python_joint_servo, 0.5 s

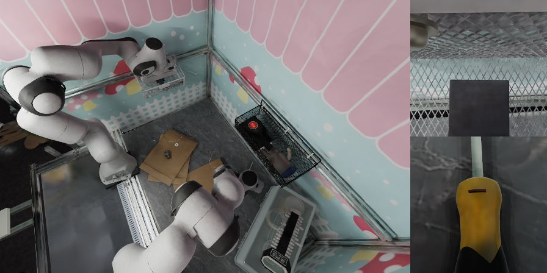R joints 11 42 5 -118 13 174 16, 596 -147 18, 22 13 -97, 51 -86 0, 31. L joints 8 -20 14 -139 26 125 -34, 403 528 357, 1 30 -95, 100 -4 -1, 26. Camera 232 -302 1087, 25 44 -86, 87 -49 0
right.servo_j([0.191, 0.726, 0.080, -2.067, 0.218, 3.040, 0.282])
right.gripper.move(0.031)
left.servo_j([0.146, -0.351, 0.249, -2.435, 0.446, 2.176, -0.590])
left.gripper.move(0.026)

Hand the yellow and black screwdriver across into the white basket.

right.gripper.move(0.000)
left.servo_j([0.158, -0.343, 0.248, -2.451, 0.506, 2.199, -0.651])
left.gripper.move(0.000)
